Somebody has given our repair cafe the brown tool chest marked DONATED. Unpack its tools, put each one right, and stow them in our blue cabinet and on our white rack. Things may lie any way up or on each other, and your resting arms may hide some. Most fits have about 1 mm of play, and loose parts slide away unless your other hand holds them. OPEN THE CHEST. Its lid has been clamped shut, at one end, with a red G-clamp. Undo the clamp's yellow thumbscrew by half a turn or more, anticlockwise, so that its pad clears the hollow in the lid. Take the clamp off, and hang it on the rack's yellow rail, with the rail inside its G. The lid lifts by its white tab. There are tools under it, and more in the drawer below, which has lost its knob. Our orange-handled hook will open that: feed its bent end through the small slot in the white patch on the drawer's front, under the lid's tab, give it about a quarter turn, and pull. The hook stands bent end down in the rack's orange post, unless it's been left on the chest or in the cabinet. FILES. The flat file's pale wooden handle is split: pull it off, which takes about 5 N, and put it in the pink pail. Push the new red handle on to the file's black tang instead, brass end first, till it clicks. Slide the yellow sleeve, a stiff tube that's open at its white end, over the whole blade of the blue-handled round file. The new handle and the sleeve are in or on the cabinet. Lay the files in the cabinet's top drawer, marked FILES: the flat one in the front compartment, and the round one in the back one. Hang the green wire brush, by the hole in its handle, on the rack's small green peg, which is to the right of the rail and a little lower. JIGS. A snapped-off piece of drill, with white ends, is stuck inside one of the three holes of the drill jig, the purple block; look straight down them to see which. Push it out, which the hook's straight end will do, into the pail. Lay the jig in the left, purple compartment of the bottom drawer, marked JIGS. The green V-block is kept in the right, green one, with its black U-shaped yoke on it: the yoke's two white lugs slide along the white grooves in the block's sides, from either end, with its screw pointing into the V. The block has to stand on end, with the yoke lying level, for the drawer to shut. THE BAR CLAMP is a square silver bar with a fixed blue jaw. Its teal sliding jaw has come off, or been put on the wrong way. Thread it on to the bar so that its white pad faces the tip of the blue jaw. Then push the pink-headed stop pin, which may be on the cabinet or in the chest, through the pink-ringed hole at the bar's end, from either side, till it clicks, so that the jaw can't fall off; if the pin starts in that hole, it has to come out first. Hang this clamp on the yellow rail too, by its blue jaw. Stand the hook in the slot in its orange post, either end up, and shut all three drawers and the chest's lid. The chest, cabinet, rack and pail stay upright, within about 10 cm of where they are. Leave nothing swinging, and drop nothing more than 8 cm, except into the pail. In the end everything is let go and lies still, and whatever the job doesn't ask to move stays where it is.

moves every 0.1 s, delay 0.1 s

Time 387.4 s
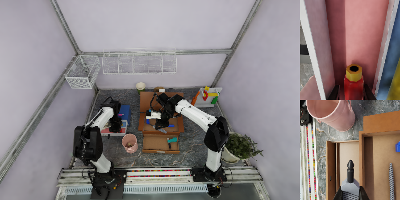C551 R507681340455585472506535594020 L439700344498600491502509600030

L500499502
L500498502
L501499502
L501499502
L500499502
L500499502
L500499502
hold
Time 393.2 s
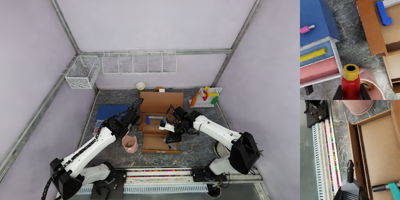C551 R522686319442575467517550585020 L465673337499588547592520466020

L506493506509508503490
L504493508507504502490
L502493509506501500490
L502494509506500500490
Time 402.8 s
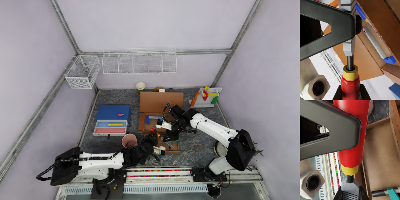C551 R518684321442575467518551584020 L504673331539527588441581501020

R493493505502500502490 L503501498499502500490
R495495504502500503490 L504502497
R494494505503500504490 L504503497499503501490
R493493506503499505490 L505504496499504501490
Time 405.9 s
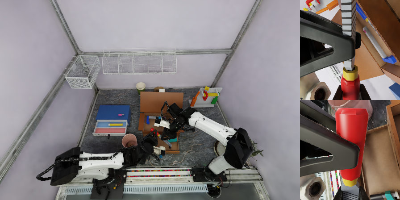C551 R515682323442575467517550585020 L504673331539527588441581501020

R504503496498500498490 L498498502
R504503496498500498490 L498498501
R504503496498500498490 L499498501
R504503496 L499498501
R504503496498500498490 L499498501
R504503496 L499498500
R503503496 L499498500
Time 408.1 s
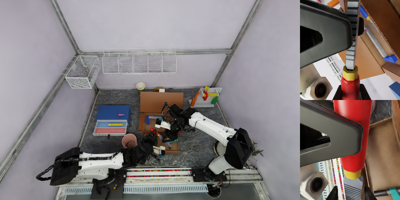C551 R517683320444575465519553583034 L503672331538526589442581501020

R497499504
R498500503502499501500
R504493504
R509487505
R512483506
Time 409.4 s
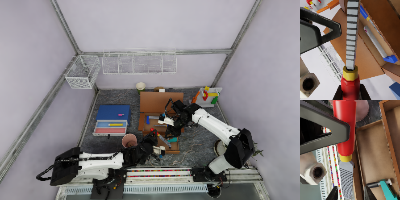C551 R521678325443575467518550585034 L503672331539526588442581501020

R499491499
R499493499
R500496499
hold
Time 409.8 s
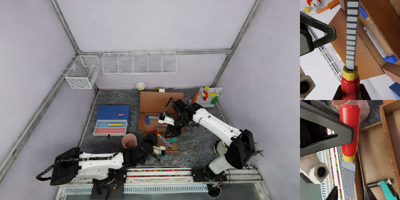C551 R521676325442575468517550585034 L503672331539526588442581502020

hold
hold
hold
R503504509505498499500 L490505499496501508490
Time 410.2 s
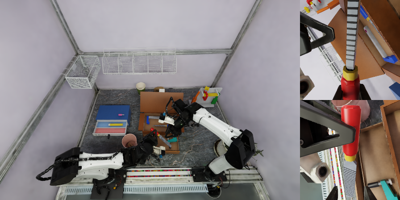C551 R521676325442575468517550585034 L503672331539526588442581502020

R507508518511496499500 L479510497492502516490
R511511525515496499500 L465507497488501520490
R514515530517496497500 L457503495486501521490
R511515526515496496500 L462506495487501519490
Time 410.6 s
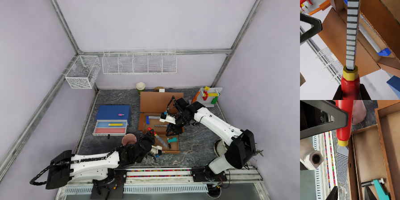C551 R523676328441576472514544589034 L498671332536535587434575497020

R511516524514496495500 L460509494485500520490
R510516524513496495500 L458510495483499520490
R512517527513497495500 L453504496482497519490
R513519529513497494500 L451498497482495515490
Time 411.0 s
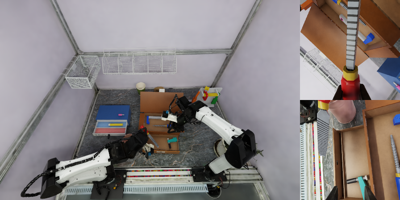C551 R526677335442579480511532594034 L486668333527550582425564486020

R513520530513497494500 L451498496481494514490
R511520528512496494500 L456502495482494513490
R512522530513496493500 L458504495481493511490
R514525532513496493500 L459507496480492510490
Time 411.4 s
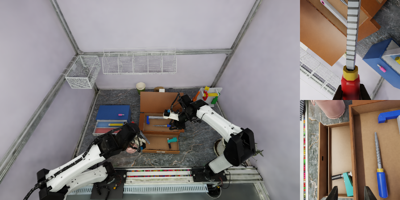C551 R530680342444582488509521597034 L472662336515562577423556469020

R514527532513497492500 L458508496479490509490
R514530531512497492500 L460509495478489508490
R512531525509498493500 L462512493477489506490
R511533520507498493500 L463514492477489505490
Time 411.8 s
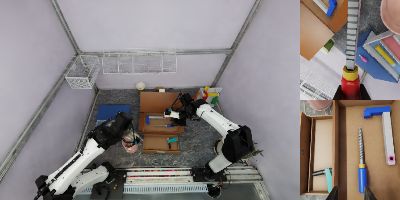C551 R533684350447585496506508599034 L460661339500574567428546448020

R509534515504499494500 L464515491477488503490
R506533513503500494500 L466515490477489501490
R503531509502500495500 L468516491477488499490
R501529507501501495500 L469517490478488497490
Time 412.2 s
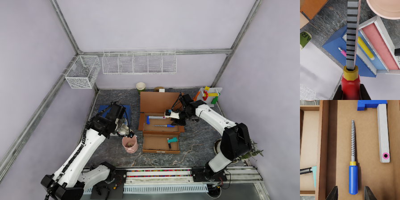C551 R534690354449586500505503600034 L447662341488585551440535428020

R500527504500501495500 L472519490478488496490
R500526503499501495500 L474519489479489494490
R501523501498501496500 L475521491479489492490
R501521499497501496500 L475522491480488491490
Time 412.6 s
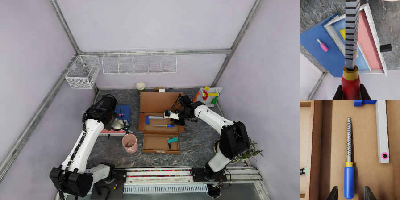C551 R534693356449586501505501600034 L436666343484593534458525413020

R502519498497501496500 L475524492481488490490
R502518498497501496500 L476526493482488489490
R502517498497501496500 L476529493484488488490
R502517498497501496500 L479530493485489488490
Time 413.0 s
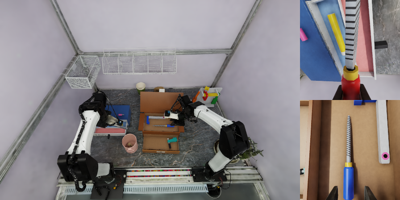C551 R534694356450586501505502600034 L424673346487598518478515404020

R502515498498501496500 L488523492489494490490
R501509498499501497500 L494521493491496491490
R501503500 L497519492492498492490
L497521491491498492490
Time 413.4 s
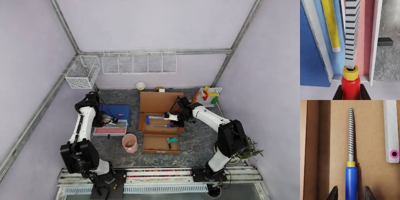C551 R534698355453588499505504600034 L417680347493599510491509401020

L498521490491499493490
L501520489492500493490
L504518487492500493490
L505517486492501493490
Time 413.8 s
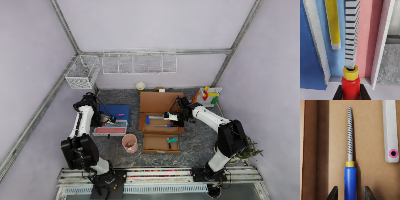C551 R535698355453588500506503600034 L413684348495600508497508400020

L506517486491501494490
L505517485491501494490
L505517484491501494490
L506515483491501494490
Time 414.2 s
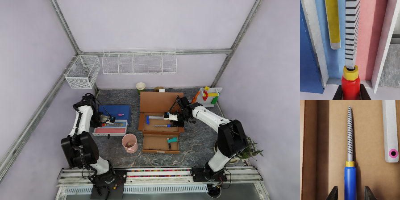C551 R535698355453588500506503600034 L412686349497600507499507400020

L508513484491502494490
L510511484492503494490
L510510484492503494490
L510509484493503495490
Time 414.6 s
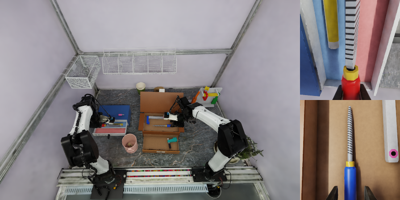C551 R535698355453588500506503600034 L411687348497600506500506400020

L510509484492503495490
L509507485493503495490
L507504489495502497490
L505502492496501498490
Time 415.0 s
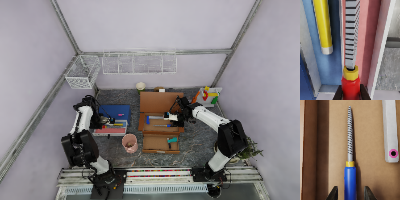C551 R535698355453588500506503600034 L412689347500600502499502400020

L503501495
L501500498
hold
hold
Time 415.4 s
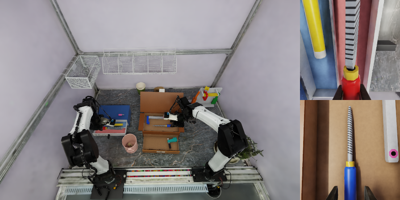C551 R535698355453588500506503600034 L413690344502600499498499400020

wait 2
R495504502501500502500 L499503502502500499490
R491509504502500503500 L499507503
R489513503501500504500 L498512503502500498490
R488513502501499504500 L497515503502500498490
R489510502500499504500 L496512504503499499490
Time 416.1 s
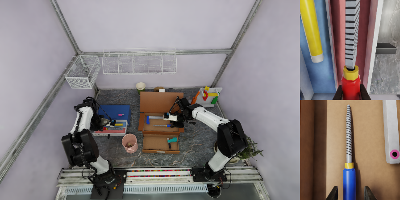C551 R534700356452588501506503600034 L414692344504600498498498400019

R490508501500499503500 L497510504503500500490
R491507501 L497508505503500500490
R491508499 L497509505
R492508499 L497507504
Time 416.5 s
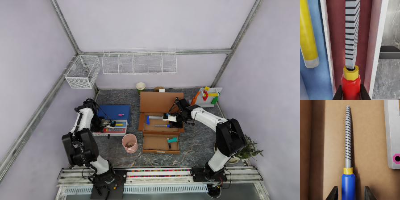C551 R533702356451587501506502600034 L414695344505600498498498400019

R494506499 L498508503
R495505499 L498508502
R496504498 L498508501501499500490
R496503498 L498505502
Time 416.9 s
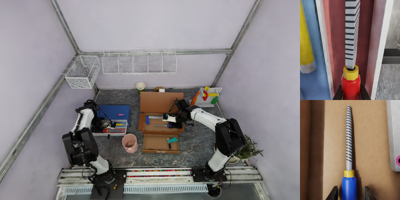C551 R532703356451587501506502600034 L414697343505600498498498400019

R495502499 L497503503
R495502500 L497502503
R495502500 L498502503
R495502500 L498502503
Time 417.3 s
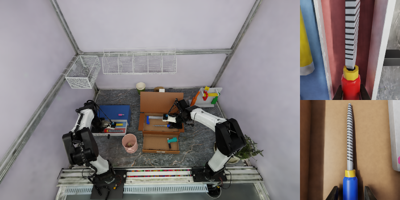C551 R532704355451587501506502600034 L414698343505600498498498400019

R496502499 L498501502
R497502499 L498501502
R498502499
hold
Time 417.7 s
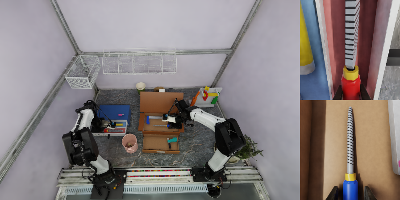C551 R531704355450586500505502600034 L413698344505600499498499400019

hold
hold
hold
R501500500499500500466 L500500499500500500514
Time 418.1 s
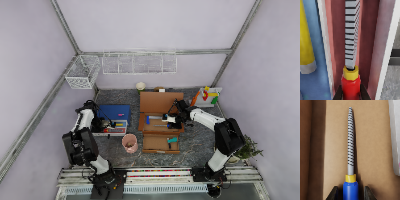C551 R531704355450586500505503600034 L413698344505600499498499400019

R501500500499500500466 L500500499500500500508
R501500500499500500484 L500500500500500500506
R501500500499500500484
R501500500500500500484
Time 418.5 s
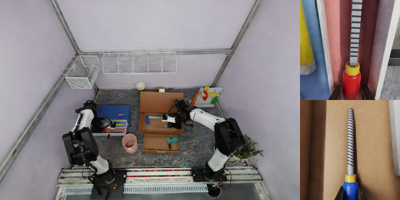C551 R531704355449586500505503600017 L413699344505600499498499400027

hold
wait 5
R501494497498500499490 L501485495498498500500
R503488495497500498490 L502471490495497499500
R502488496 L502471490496497499500
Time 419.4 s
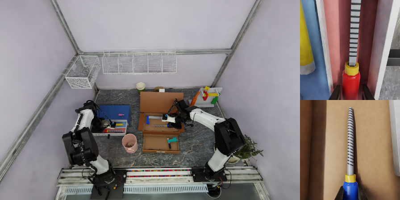C551 R531704355450586499505504600017 L413697343506600498499498400027

R501484500 L502474496498489500500
R500481503502500500490 L503481498498482501500
R499478505504500501490 L503482501499475501500
R498477506505500502490 L504483505500472502500
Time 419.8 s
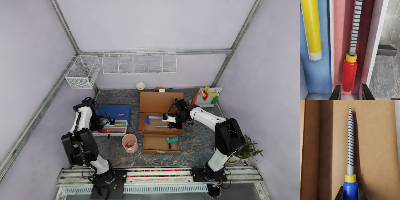C551 R532702353451587495505508600017 L413691344506600497508497400027

R498480507505500502490 L506487503499470501500
R498481507506500502490 L508489503499470501500
R498483507506500502490 L507489503499469501500
R498484506506500502490 L506490504499469501500
